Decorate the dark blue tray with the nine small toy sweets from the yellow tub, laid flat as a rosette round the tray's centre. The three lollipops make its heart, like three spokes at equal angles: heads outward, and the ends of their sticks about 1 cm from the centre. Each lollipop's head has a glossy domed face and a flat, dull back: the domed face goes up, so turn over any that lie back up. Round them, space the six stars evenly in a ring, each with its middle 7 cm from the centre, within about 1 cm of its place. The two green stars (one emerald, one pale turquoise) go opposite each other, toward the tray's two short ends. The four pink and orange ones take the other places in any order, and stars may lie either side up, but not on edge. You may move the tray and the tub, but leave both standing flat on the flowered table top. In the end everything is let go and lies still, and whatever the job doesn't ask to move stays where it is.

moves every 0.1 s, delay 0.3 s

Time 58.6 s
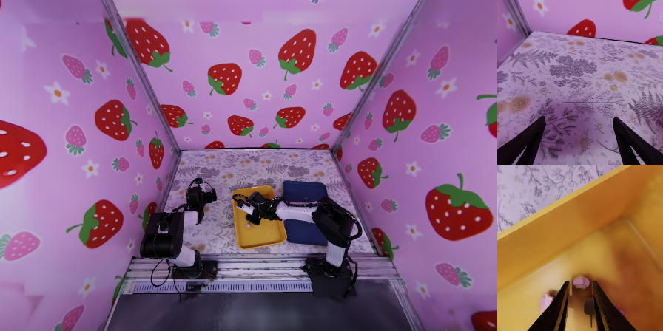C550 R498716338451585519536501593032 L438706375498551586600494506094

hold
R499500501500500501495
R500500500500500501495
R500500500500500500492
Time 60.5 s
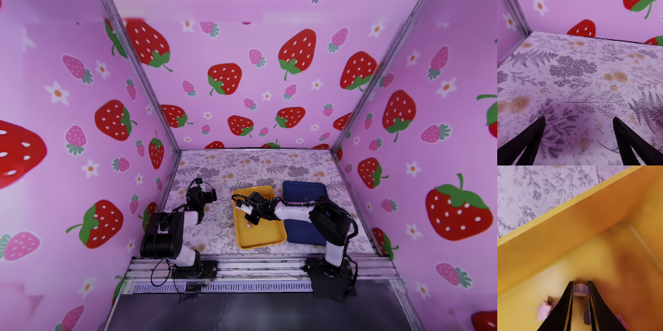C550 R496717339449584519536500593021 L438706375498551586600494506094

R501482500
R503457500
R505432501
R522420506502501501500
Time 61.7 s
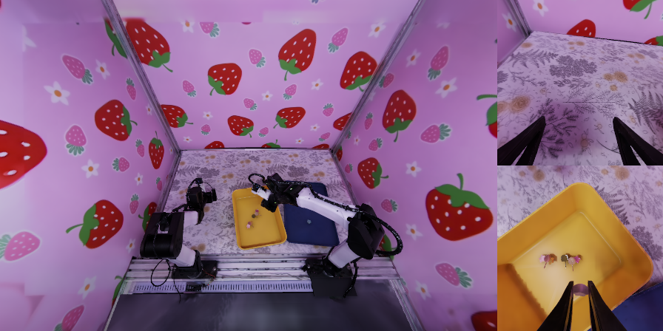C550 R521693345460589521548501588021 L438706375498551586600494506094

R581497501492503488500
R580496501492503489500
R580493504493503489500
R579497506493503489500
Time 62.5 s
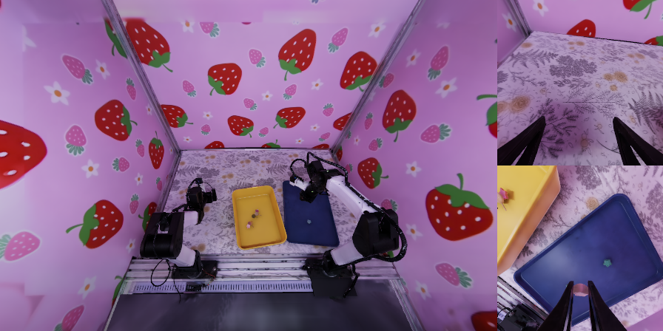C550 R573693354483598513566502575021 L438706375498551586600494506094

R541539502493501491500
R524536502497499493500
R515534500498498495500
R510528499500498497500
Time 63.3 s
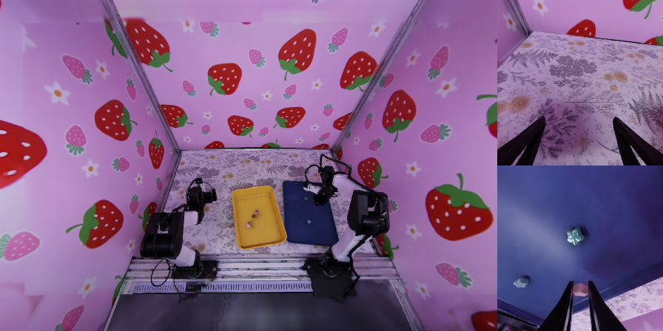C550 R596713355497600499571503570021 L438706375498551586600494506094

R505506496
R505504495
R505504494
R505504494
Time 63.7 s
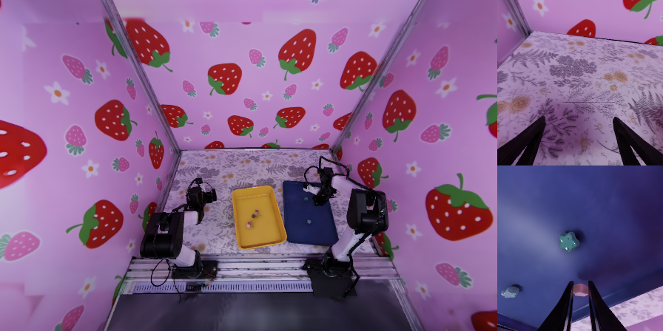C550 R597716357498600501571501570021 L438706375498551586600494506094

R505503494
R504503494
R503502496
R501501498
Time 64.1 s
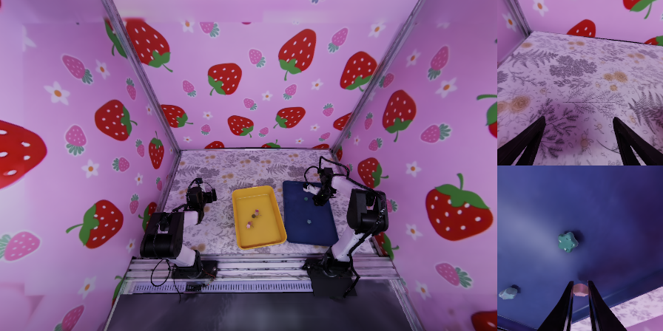C550 R597716357498600501571500570021 L438706375498551586600494506094

hold
hold
hold
R499503500
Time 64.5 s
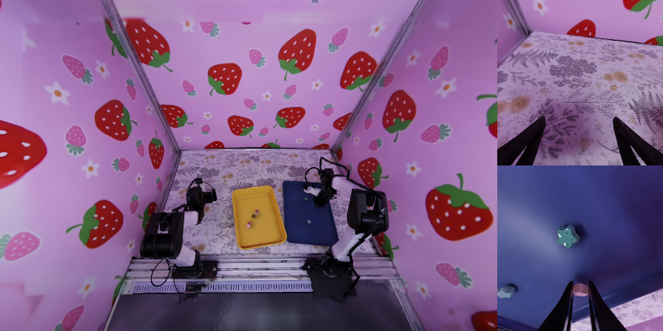C550 R598717355499600500571501570021 L438706375498551586600494506094

R498508500
R498508500
R498506500
R499502502
R499500502
R498500502
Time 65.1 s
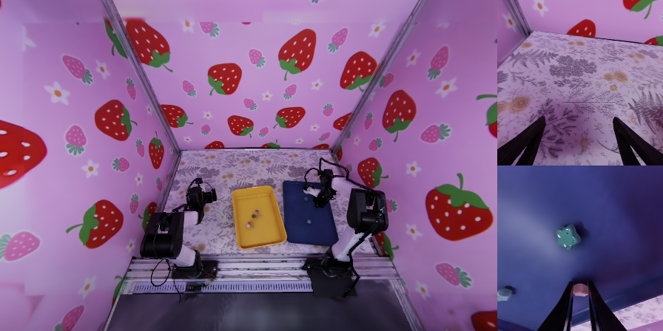C550 R598719355499600499571501571021 L438706375498551586600494506094

hold
R499500501500500500514
R499500501500500501511
R499500501500500501506
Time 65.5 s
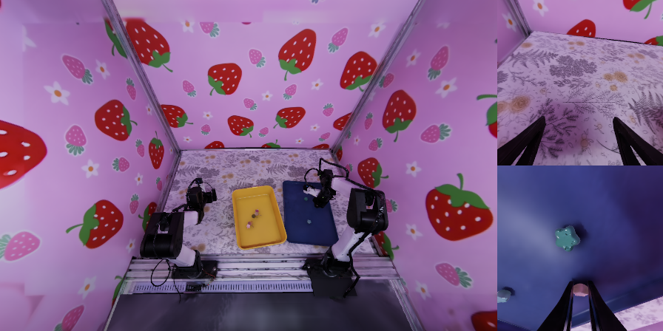C550 R598719355499600500571501571021 L438706375498551586600494506094

hold
hold
hold
R499490501
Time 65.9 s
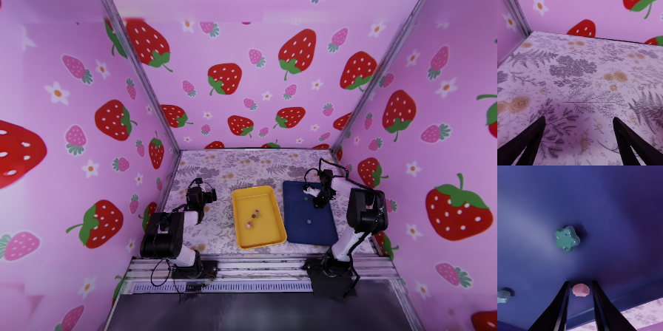C550 R598719355499600499571501571032 L438706375498551586600494506094

R499481501
R498458501501499501495
R497437500502497501495
R484426495503495502492
R471425487502493503492
R449447477500490504492
R435468470498490504493
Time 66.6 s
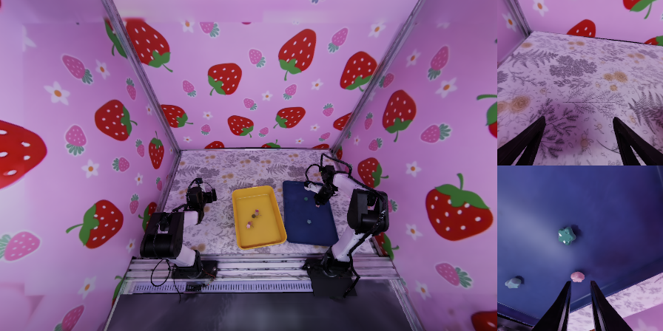C550 R598709358499600501571500571027 L438706375498551586600494506094

R428485468497491504500
R429492471499494505500
R432495473500495505500
R433495476501496505500
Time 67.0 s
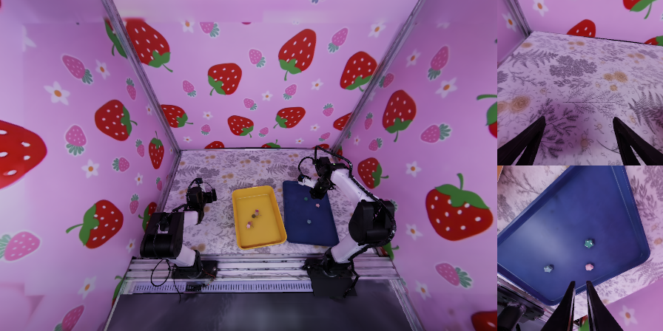C550 R583694355497600505560498580016 L438706375498551586600494506094

R431494479503496505500
R430494482504496506500
R430498486504497506500
R429502490504497507500
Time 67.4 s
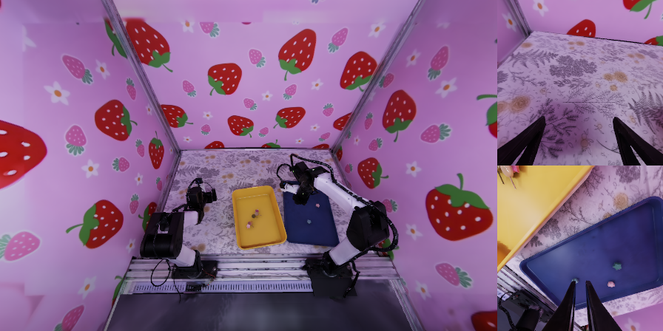C550 R559694347494600502550501587015 L438706375498551586600494506094

R429513494503498506500
R431520494503498506500
R444526499503499506500
R456528503504500507500
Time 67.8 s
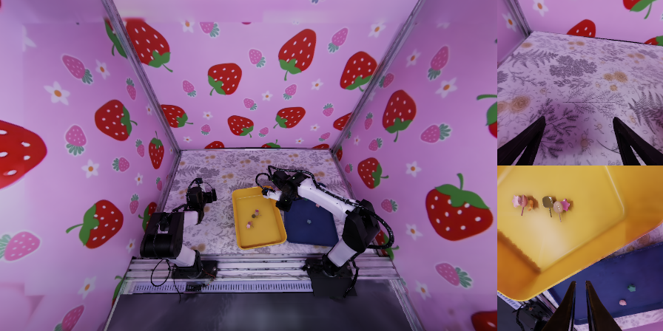C550 R538695340491600503541501591015 L438706375498551586600494506094

R470524507504501506500
R480522507503502505500
R488517504502502504500
R491513502501501503500
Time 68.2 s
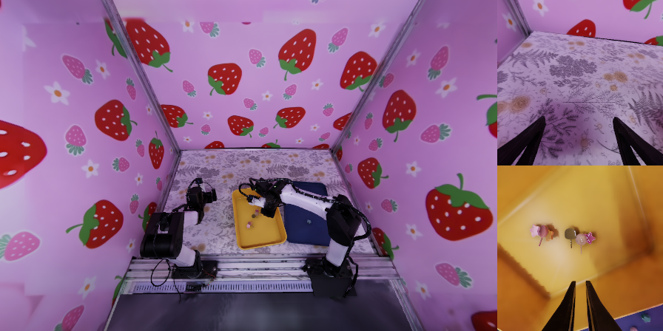C550 R522705337489599503536501593015 L438706375498551586600494506094

R493506501
R494503500
R495502499
R496501498
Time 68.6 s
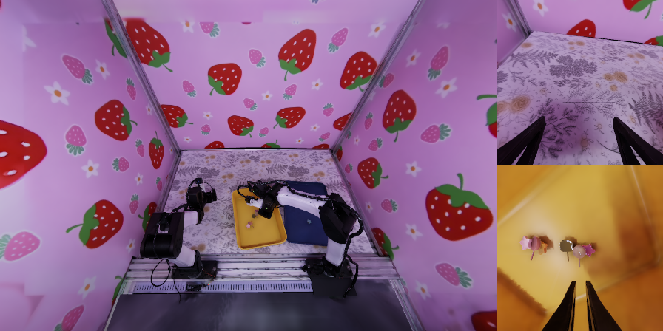C550 R519710339487599505538501593015 L438706375498551586600494506094

R497501498
R497501497
R498501497
R499501498
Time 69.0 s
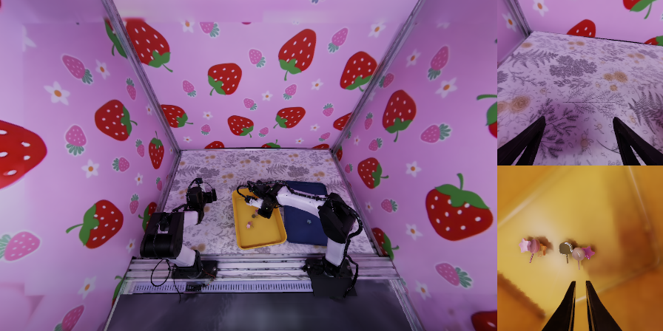C550 R519710339486599505538500593015 L438706375498551586600494506094

hold
hold
hold
hold
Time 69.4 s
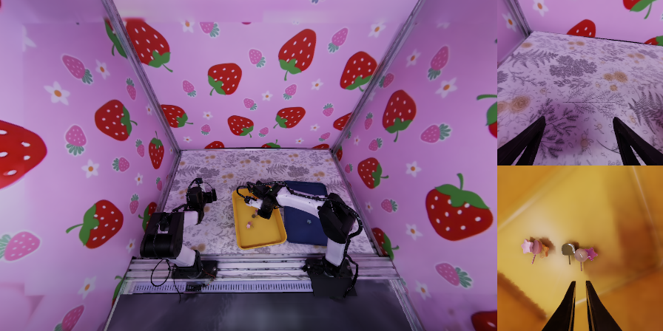C550 R518711338486599505538501593015 L438706375498551586600494506094

R499505501
R497511502
R497512502
R498511501
R498507501
R498504501
R498505501
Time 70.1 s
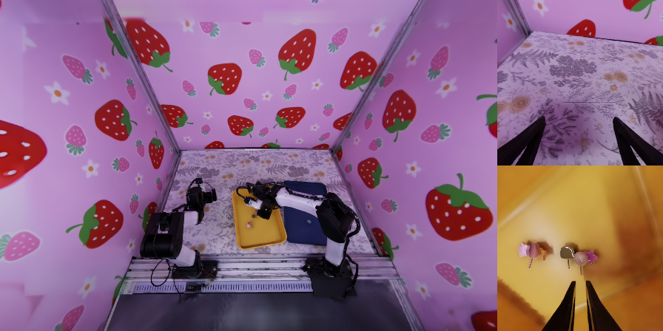C550 R518713339485599505538501592015 L438706375498551586600494506094

R498508500
R498511500
R498513500
R498512500
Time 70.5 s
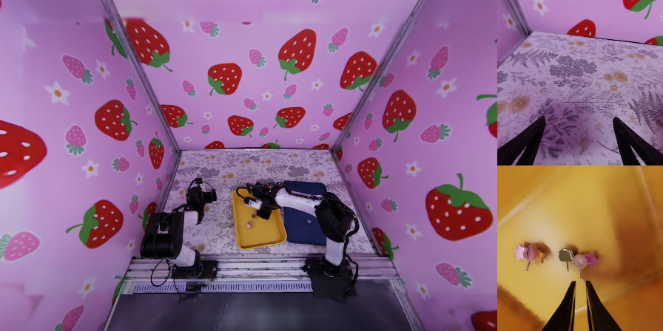C550 R517714339485599505538501592015 L438706375498551586600494506094

R498511501
R498508501
R498507501
R498505500
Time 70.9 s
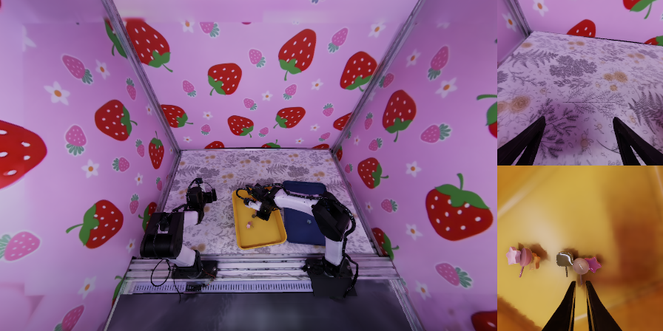C550 R517717339485599505538501592015 L438706375498551586600494506094

R499504500
R499504500
R499504500
R499504500500500499495
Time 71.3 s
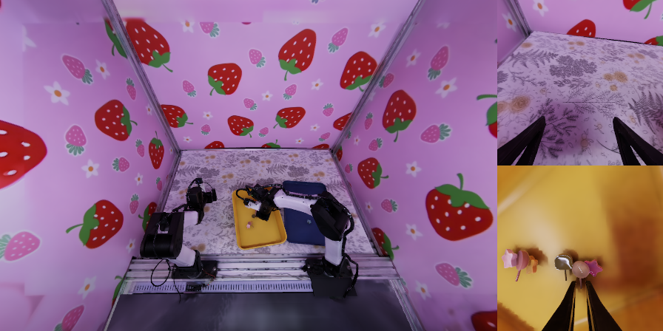C550 R517718339485599505538501592015 L438706375498551586600494506094

R499504500500500499495
R500504499500500499494
R500504499500499499495
R500504498499499499495
R501504499
R502504500
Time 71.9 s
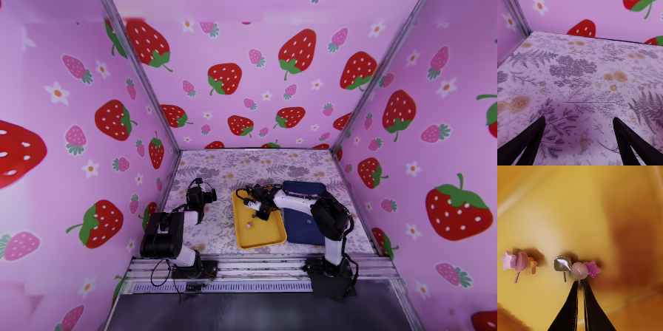C550 R516718340485599506538500592006 L438706375498551586600494506094

R502504500
R502504500
R502504500
R502504500
R502504500
R502504500
R502504500
R502504500
R502504500
R502504500
R502504500
R502504500
R502504500
R502504500
R502504500
R502495500
R502486500
R501462500
R501438501
R501418502501505501500
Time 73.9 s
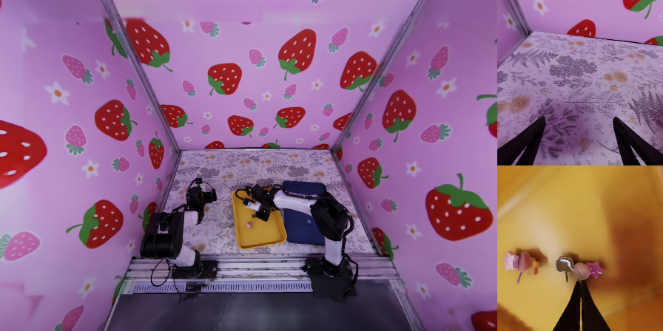C550 R516718339485599506538501593002 L438706375498551586600494506094

R505408500501510501500
R533424500501516501500
R559444502501519500500
R581467503500522498500
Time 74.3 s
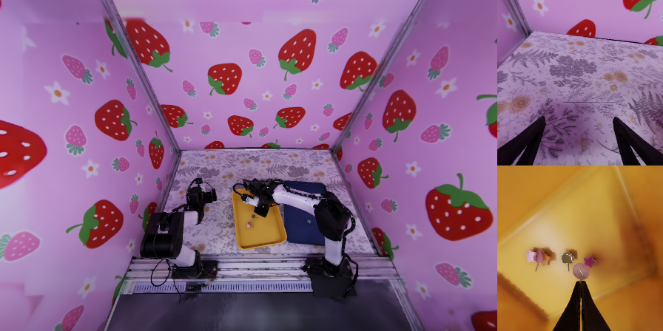C550 R514706341485599505540501592002 L438706375498551586600494506094

R588479509500525497500
R584485511501525498500
R579485511502524499500
R578484511503524500500
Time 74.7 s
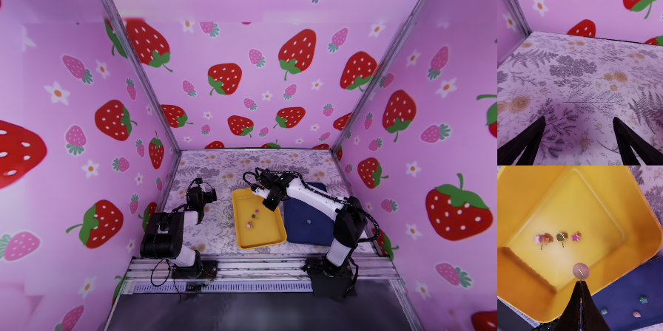C550 R528693342486599507556502583002 L438706375498551586600494506094

R578484511504524500500
R577489510504524500500
R575494509504522499500
R564513507504520499500
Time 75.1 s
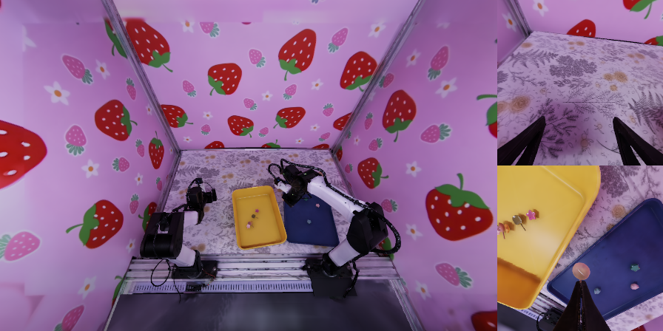C550 R552692347489599509577503564002 L438706375498551586600494506094

R552529507505518499500
R532537506506516499500
R518536510507516499500
R509529515509513499500
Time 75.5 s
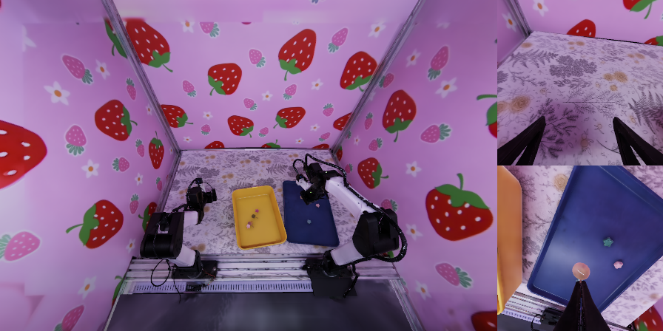C550 R575697350493599509591503540002 L438706375498551586600494506094

R507525515508512499500
R506517514508508499500
R506511514508505499500
R506505512507503498500
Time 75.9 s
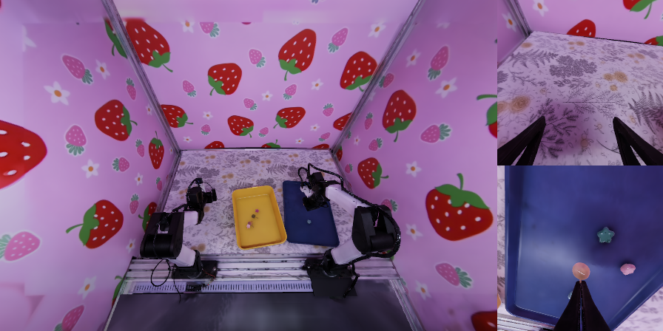C550 R580712348494599508596504528002 L438706375498551586600494506094

R506502510506503498500
R506497508505502498500
R507495506504502498500
R507494505503502498500
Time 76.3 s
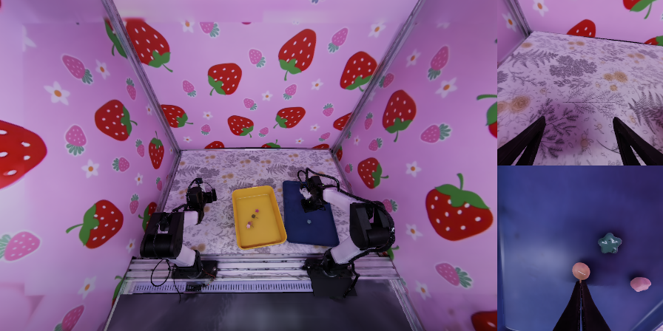C550 R580718350494599511597503525002 L438706375498551586600494506094

R507494504503502498500
R507494503503502498500
R507493503503502498500
R506493502502502498500
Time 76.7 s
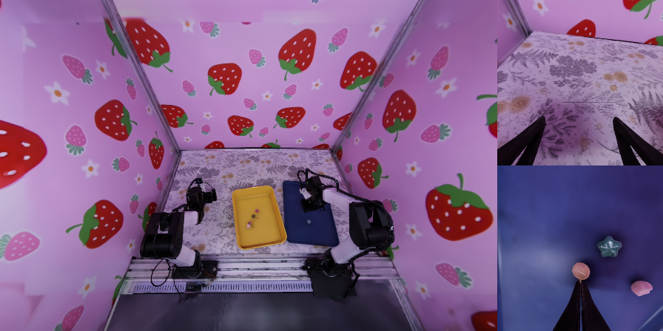C550 R580719350494599513597503524002 L438706375498551586600494506094

R505493502
R503493502
R501494503
R500496502
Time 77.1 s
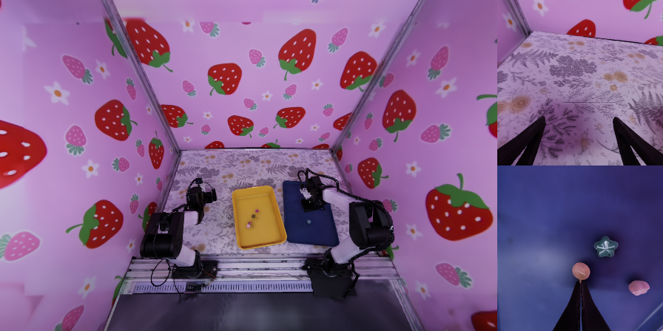C550 R581719351495599513597502523002 L438706375498551586600494506094

R500498501
hold
hold
R499503500
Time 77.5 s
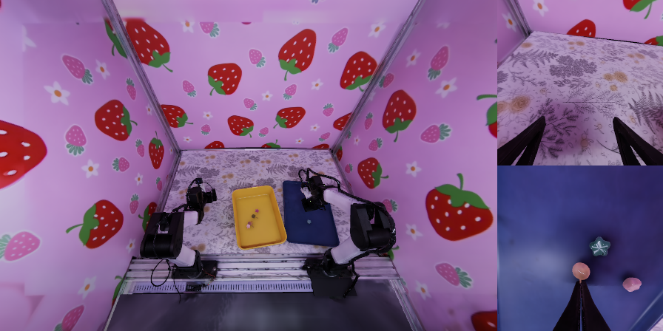C550 R581718351496599515597501522002 L438706375498551586600494506094

R498506499
R498506499
R499506498
R499506498
R499506497
R499506497
R499506497
R499505498499499500513
R499504499500499500513
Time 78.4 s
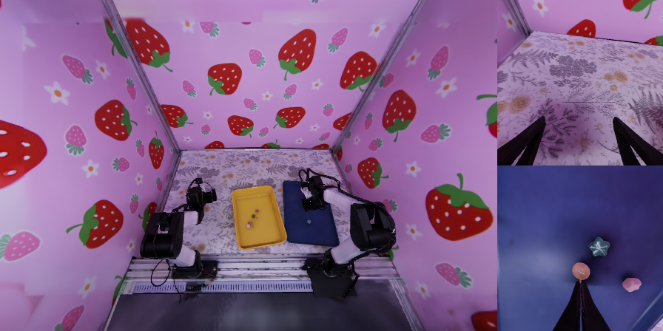C550 R581718351496599515598501522002 L438706375498551586600494506094

R499503499500499500509
R499503499
hold
hold
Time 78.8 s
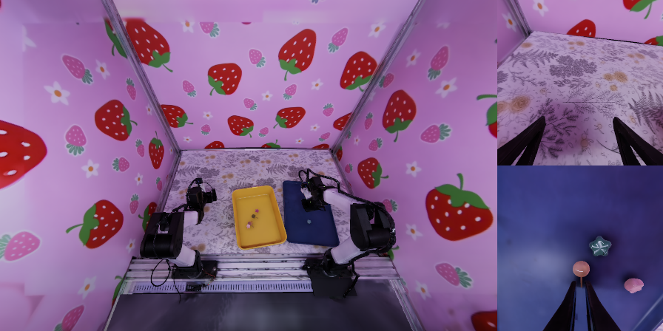C550 R581719351496599515598501522014 L438706375498551586600494506094

R500492500
R500484500
R499460500499493500518
R498437502500487500518
R485425501501479500510
R473426494500473500500
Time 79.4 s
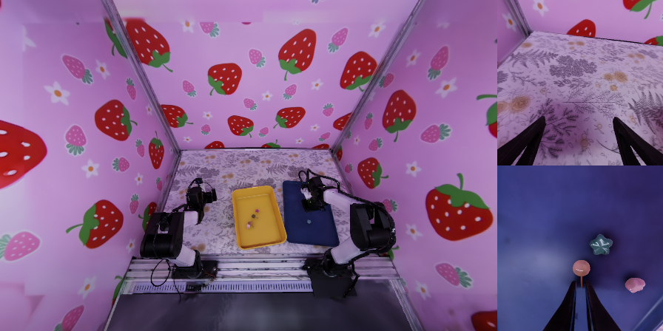C550 R581718350496599514597501522018 L438706375498551586600494506094

R453451483495467500500
R439472477493464499500
R431487477493462499500
R430496481493462499500
